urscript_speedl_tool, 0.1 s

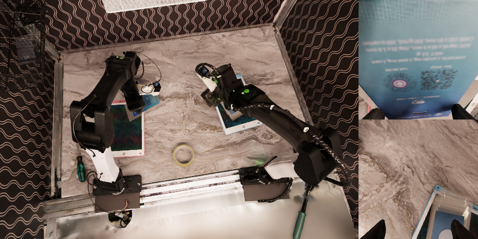R 112 771 376, -30 80 52, 72 -17 67, 72. L -194 837 338, 5 98 -20, 34 -21 -92, 75. Camera 918, -1 95 31, 100 2 0

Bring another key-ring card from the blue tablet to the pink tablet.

speedl(in_tool([-0.065, 0.082, 0.020, 0.03, -0.65, 0.24]), a=5) # right
rq_move(48) # right
speedl(in_tool([-0.079, -0.011, 0.022, 0.11, -0.22, 0.21]), a=5) # left
rq_move(76) # left
